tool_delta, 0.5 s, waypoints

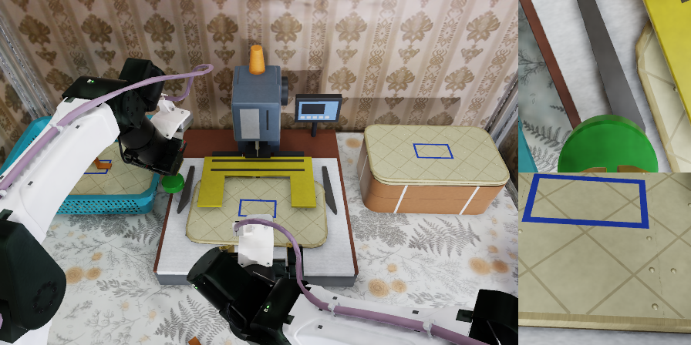R -10 588 333, 5 51 86, 100 -7 -2, 92. L -183 535 485, 14 93 33, 93 0 -37, 0. Camera 704, -2 75 66, 100 2 0

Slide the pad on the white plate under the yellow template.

R516491498504505507501 L500500500501500500500
